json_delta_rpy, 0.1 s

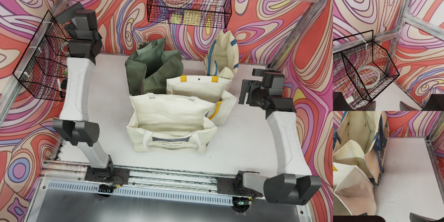R 333 -300 231, 73 0 -69, 0 -100 0, 73. L 454 399 397, 74 59 -33, 66 -73 18, 41. Camera -155 27 961, 48 3 -88, 9 -100 1

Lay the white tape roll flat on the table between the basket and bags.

{"left": {"position": {"x": 0.8, "y": 0.5, "z": -0.5}, "rotation": {"roll": 0.2, "pitch": -0.2, "yaw": 0.5}, "grip": 0.59}}
